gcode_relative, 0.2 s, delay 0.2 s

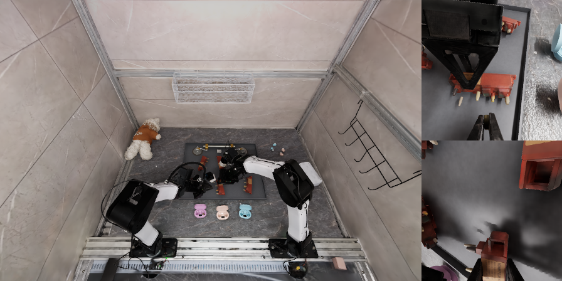R 308 0 32, -4 48 -88, 16 -86 -48, 24. L 265 62 59, 20 -79 -58, -97 -25 1, 6. Camera -121 62 902, 64 0 -77, 0 -100 1

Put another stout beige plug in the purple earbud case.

T1 G91 G1 X0.0 Y0.0 Z0.0 A0.0 B0.0 C0.0 S18.5
T2 G91 G1 X-28.6 Y16.5 Z18.7 A6.0 B2.7 C9.6 S0.0
